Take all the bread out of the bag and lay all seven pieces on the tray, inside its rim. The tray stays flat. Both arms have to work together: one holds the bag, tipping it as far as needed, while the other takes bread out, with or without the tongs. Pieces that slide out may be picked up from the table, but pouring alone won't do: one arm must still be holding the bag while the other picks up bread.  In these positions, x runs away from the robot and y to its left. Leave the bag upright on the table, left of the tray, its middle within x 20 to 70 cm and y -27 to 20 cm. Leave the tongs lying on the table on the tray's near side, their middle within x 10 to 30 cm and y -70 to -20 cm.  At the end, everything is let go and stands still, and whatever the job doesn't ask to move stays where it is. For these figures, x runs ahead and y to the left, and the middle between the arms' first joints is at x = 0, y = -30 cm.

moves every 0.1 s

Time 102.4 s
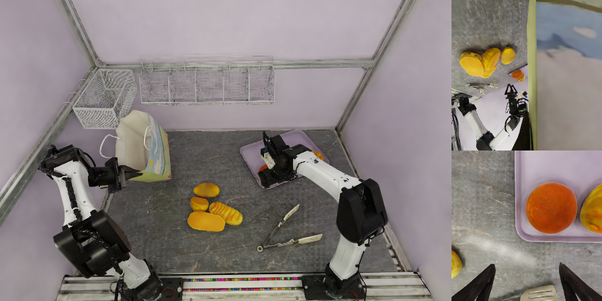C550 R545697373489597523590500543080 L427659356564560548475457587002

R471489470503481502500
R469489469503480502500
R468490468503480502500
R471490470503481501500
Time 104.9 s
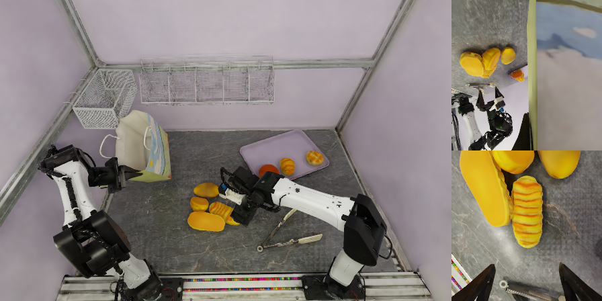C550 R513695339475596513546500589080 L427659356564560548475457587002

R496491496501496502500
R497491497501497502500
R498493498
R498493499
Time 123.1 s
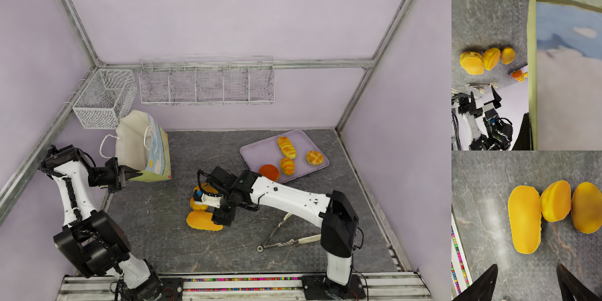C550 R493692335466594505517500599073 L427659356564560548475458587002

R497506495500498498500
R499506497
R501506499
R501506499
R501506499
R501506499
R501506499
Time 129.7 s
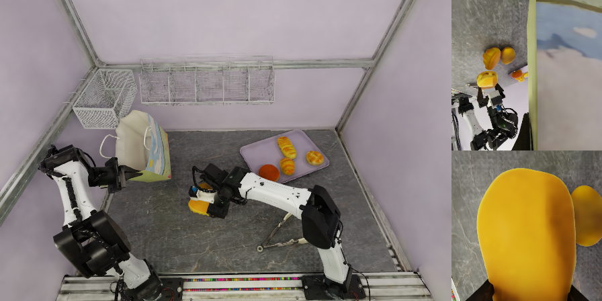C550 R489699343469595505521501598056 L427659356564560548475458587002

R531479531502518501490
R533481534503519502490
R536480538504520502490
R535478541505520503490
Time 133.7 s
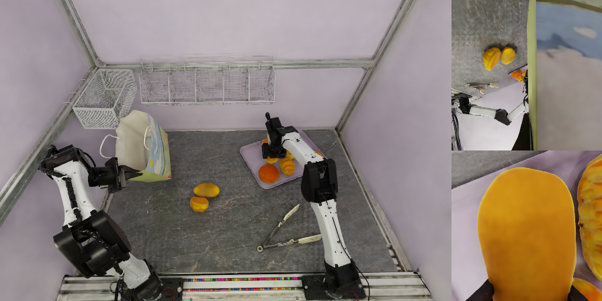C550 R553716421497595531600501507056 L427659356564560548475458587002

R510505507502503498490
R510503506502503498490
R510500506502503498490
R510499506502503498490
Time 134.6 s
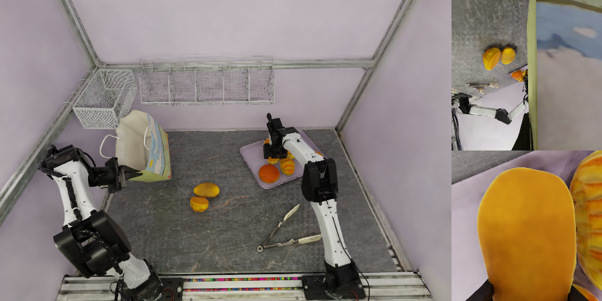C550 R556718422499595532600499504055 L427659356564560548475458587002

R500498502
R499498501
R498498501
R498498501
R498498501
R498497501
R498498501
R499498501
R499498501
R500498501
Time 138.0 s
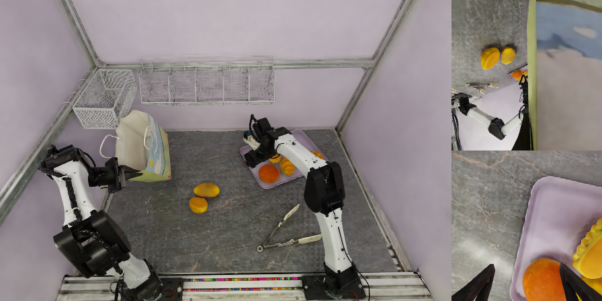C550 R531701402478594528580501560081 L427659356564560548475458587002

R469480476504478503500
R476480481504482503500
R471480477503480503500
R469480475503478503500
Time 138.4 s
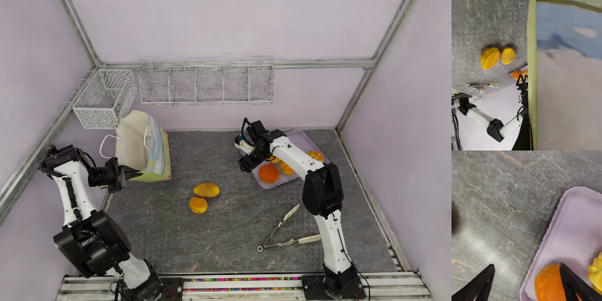C550 R523701397473593524568501574081 L427659356564560548475458587002

R476481480503482502500
R472481475503480502500
R470481472502478502500
R478481477502482502500
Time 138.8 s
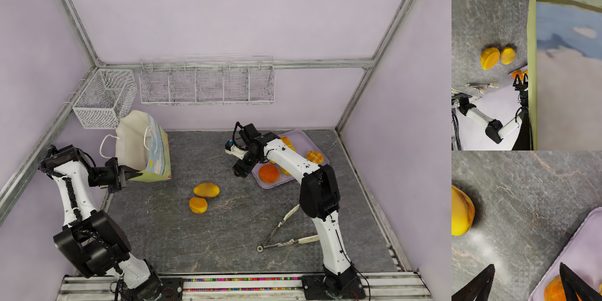C550 R514701390468593519552500586081 L427659356564560548475458587002

R473481474501480502500
R471481473501478502500
R477481479502482502500
R474486477501481502500
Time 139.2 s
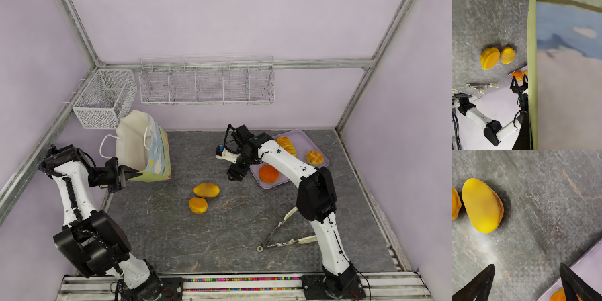C550 R507697384464592514535499594081 L427659356564560548475458587002

R477492476499482501500
R477493478499482501500
R483497482498486500500
R486501482497488499500
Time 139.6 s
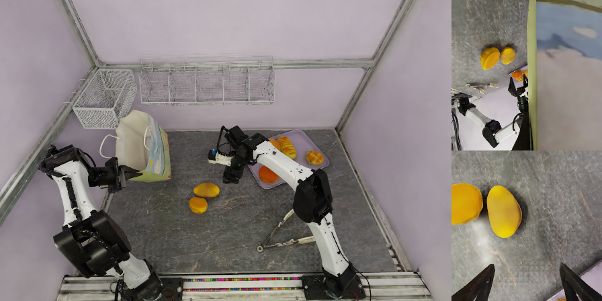C550 R500695380461592510520498598081 L427659356564560548475458587002

R489503484496490499500
R489501484497490500500
R489500485497491500500
R490500485497492500500
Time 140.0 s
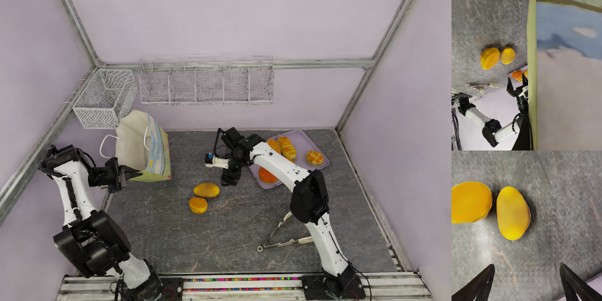C550 R497695377461592506512498599081 L427659356564560548475458587002

R490499487497493500500
R491500487497493500500
R491500487497493500500
R493501488497494499500
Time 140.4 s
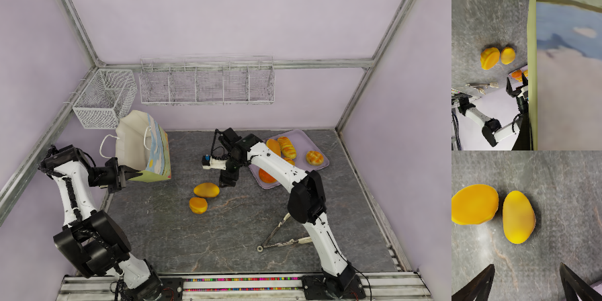C550 R495695375461592504506498600081 L427659356564560548475458587002

R495501489497496499500
R497501491497497499500
R498500492497498500500
R499500493497498500500
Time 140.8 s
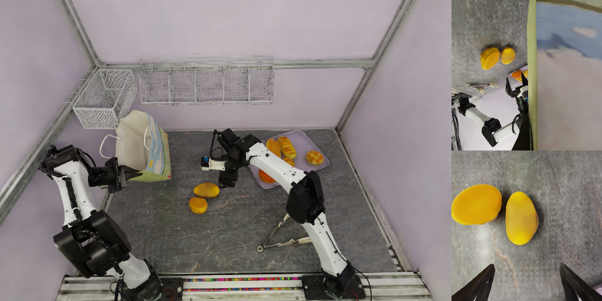C550 R495695374461592503504498600081 L427659356564560548475458587002

R498500493
R498500494
R499501496
R499501497
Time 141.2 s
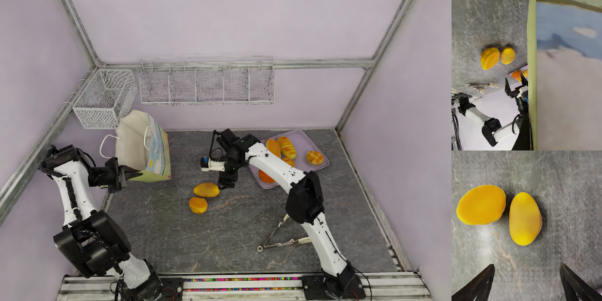C550 R494695373461592501503501600081 L427659356564560548475458587002

hold
hold
hold
hold
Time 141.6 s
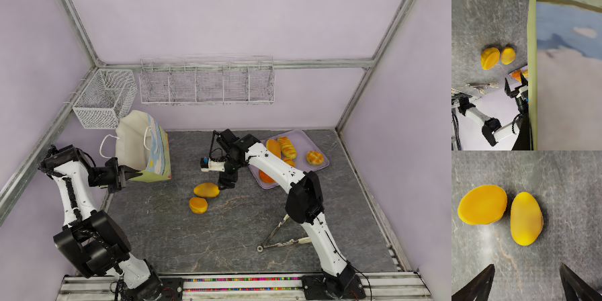C550 R494696373461592500503501600081 L427659356564560548475458587002

R488508499501500500515
R475516498501499500515
R470520498501499500508
R472529499
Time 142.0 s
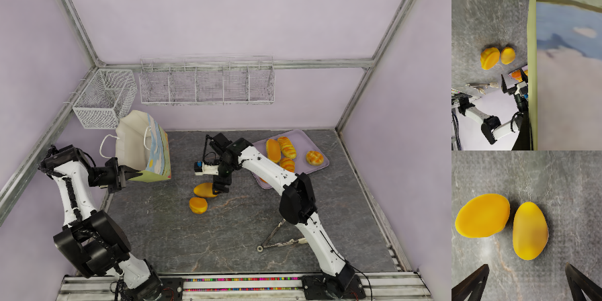C550 R487700371461592498499501600095 L427659356564560548475458587002

R481532502
R486530506502503500500
R492531507502503500500
R497531506501503499500
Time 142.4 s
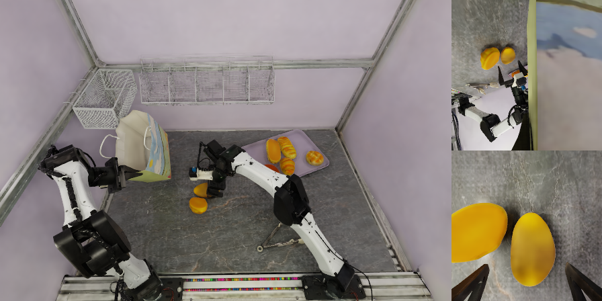C550 R482708370460592498498501600095 L427659356564560548475458587002

R500528505501503499500
R500523505501503499500
R500518505501503499500
R501517504501503499500
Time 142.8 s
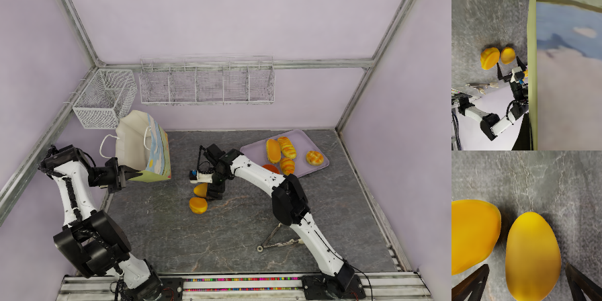C550 R481713371460592499499501600095 L427659356564560548475458587002

R502517503501503499500
R503518502501503498500
R502516502
R501514503
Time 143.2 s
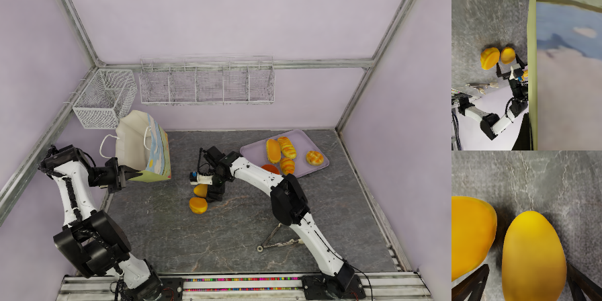C550 R481716371460591499499501600095 L427659356564560548475458587002

R502513503
R504512502
R505511502500502498500
R505510502500502498500
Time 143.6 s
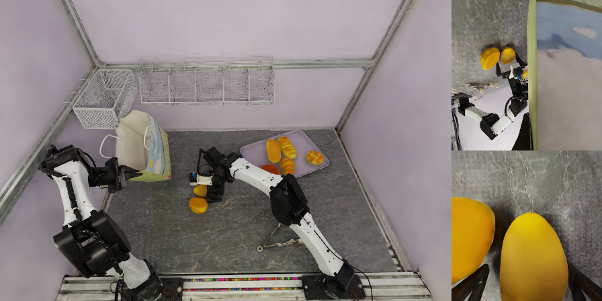C550 R481717371459591499499500600095 L427659356564560548475458587002

R505509502500502498500
R505509502500502498500
R505508502500502498500
R504506502
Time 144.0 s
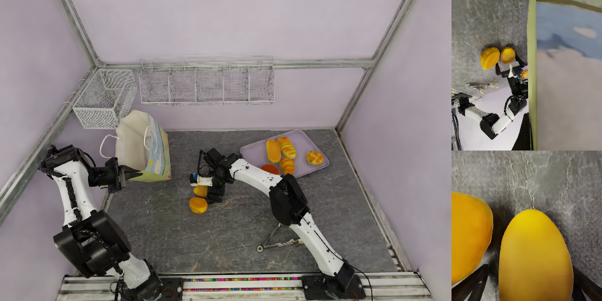C550 R481719371460592499500501600095 L427659356564560548475458587002

R502503503
R502502501
R502502501
R502502500
R502502500
R502502500
R502502500
R502502499
R501502499
R502502499
R502502500
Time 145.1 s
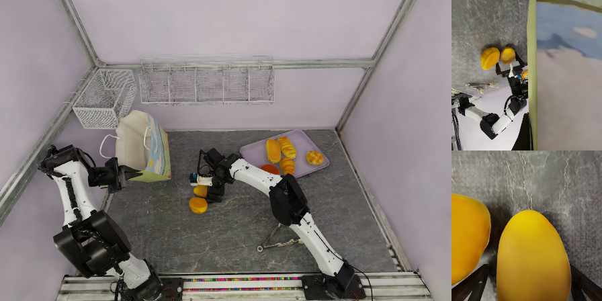C550 R481719371460592500500500600095 L427659356564560548475458587002

R502502500500500499460
R501502499500500499460
R501502499500500499460
R501501499500500499475
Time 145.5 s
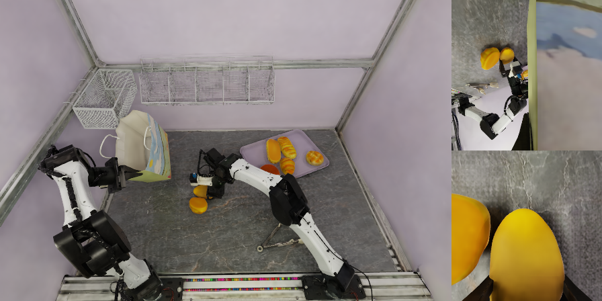C550 R481719371460592500501500600060 L427659356564560548475458587002

R501502500500500499476
R501502499500500499476
R501501500
R501501500
R502501500
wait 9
R501478500500500500490
R500454500501500501490
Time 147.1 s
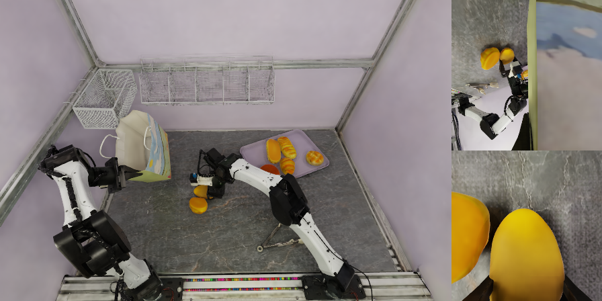C550 R482718371463593500502500600060 L427659356564560548475458587002

R503434504502500503490
R501417509503500508490
R509426517504507509490
R519441524504515508490
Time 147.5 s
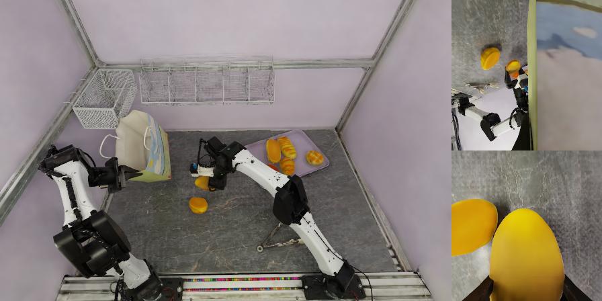C550 R486705375465594504506498600060 L427659356564560548475458587002

R517461517502513506490
R517460521504515508490
R515453526507516511490
R514451528508516512490
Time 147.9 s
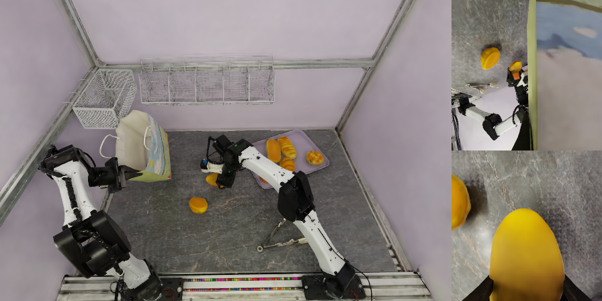C550 R496707379473596506521500598060 L427659356564560548475458587002

R515449535510517513490
R516449540512518514490
R514452535511517513490
R514452536512517513490
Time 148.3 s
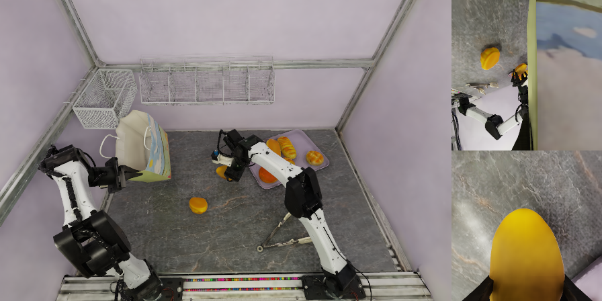C550 R507707388476596513539497592060 L427659356564560548475458587002

R514451538513518513490
R512451536512516512490
R515451539513517512490
R517450540513518512490
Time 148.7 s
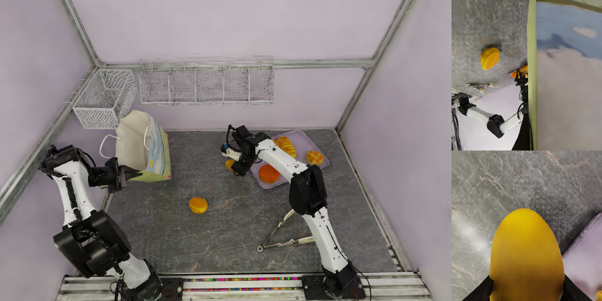C550 R516707396480596520555494584060 L427659356564560548475458587002

R513450539514517512490
R515450541514518512490
R515450543515518512490
R513450542515517512490
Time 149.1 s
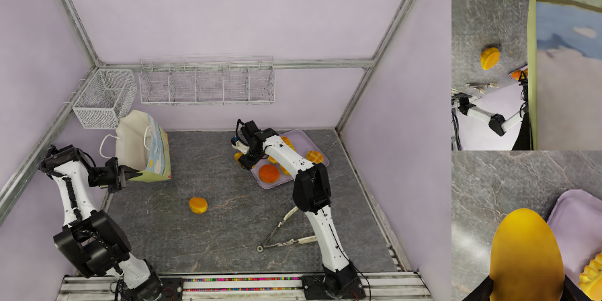C550 R525705404485595527569491572060 L427659356564560548475458587002

R515456544514518511490
R517464544514520510490
R512470538512516509490
R510489532508513507490
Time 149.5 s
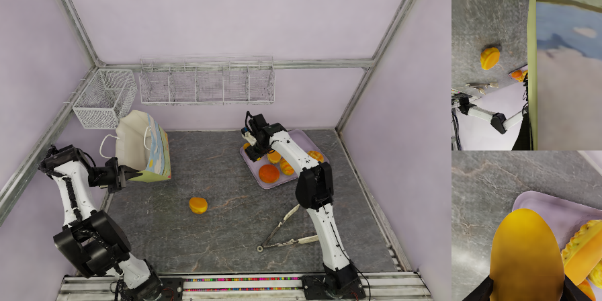C550 R534702413491593535581487557060 L427659356564560548475458587002

R507500531507511507490
R503501527507508507490
R498501523507505508490
R492498521508503508490
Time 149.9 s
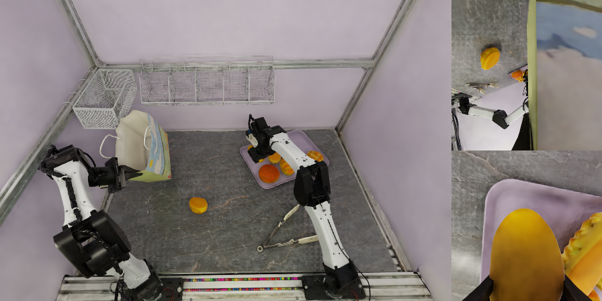C550 R538711416496594533585486551060 L427659356564560548475458587002

R489498519508501508490
R488500517507500508490
R488500516507500508490
R488493516508500508490
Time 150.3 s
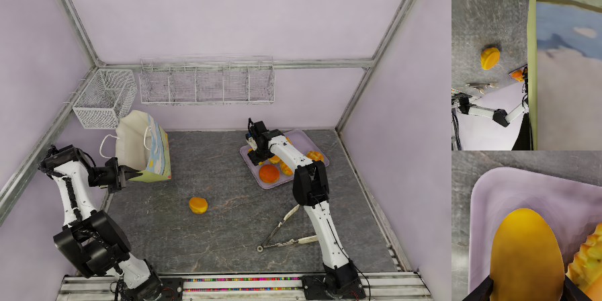C550 R538717416496595532585486550060 L427659356564560548475458587002

R488489517508500508490
R488488516508500508490
R488491515507500508490
R489494514506500508490
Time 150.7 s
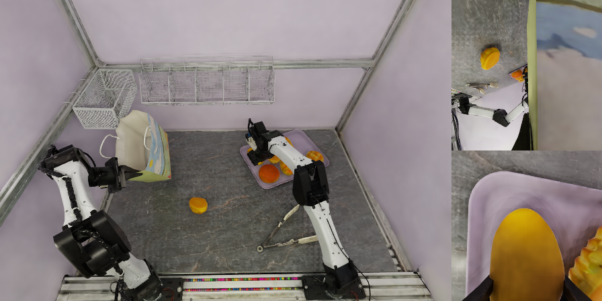C550 R538717417496594534586486550060 L427659356564560548475458587002

R489497512505499507490
R489499511505499507490
R490499510504499507490
R490498509504499507490
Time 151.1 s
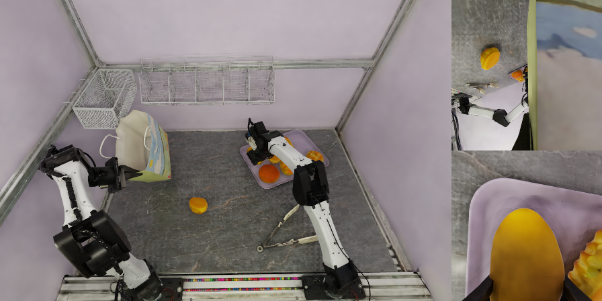C550 R538717418495593535586486549060 L427659356564560548475458587002

R491499508503499506490
R491499507503499506490
R491499507502499506490
R491499507502499506490
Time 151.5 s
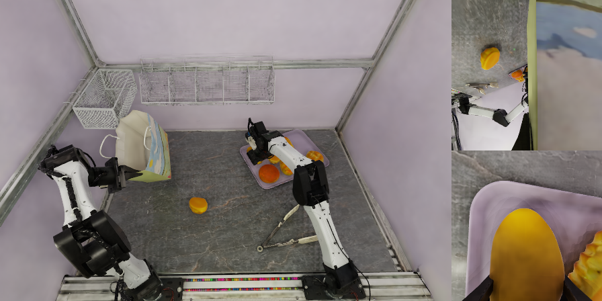C550 R537717419495593536586486549060 L427659356564560548475458587002

R492498506502499506490
R492499506502499505490
R493499505502500505490
R495498503501500503490
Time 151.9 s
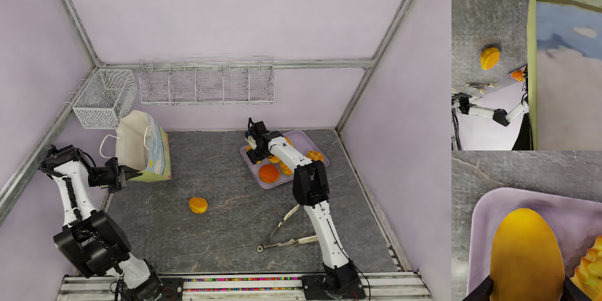C550 R536717420492592537586488549060 L427659356564560548475458587002

R496498502
R498498500
R498498500
R498498500
R499498500
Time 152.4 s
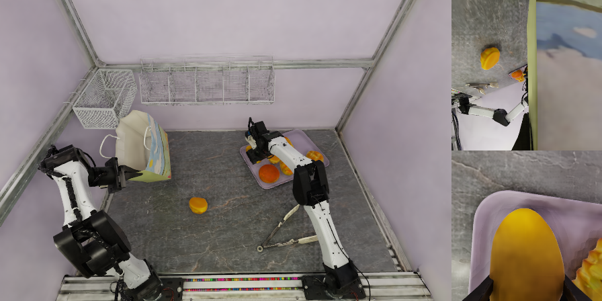C550 R536717420491592537586489549060 L427659356564560548475458587002

R499498500
hold
hold
R501498500
